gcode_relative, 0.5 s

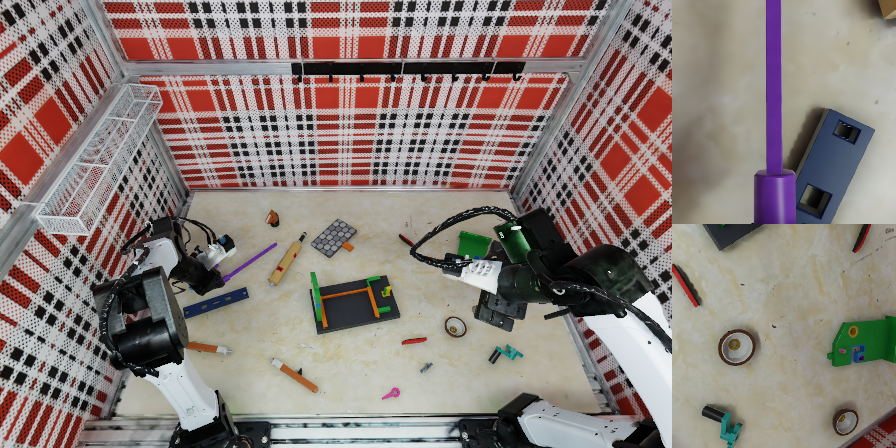R 205 -216 304, 45 11 -88, 86 -33 40, 90. L 356 372 71, 27 -30 -91, -68 -73 4, 15. Camera -121 64 886, 64 -1 -77, -1 -100 0

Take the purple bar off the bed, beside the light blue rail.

T1 G91 G1 X0.0 Y0.0 Z0.0 A0.0 B0.0 C0.0 S90.4
T2 G91 G1 X21.5 Y-1.1 Z-38.1 A-0.5 B-0.5 C4.6 S0.0
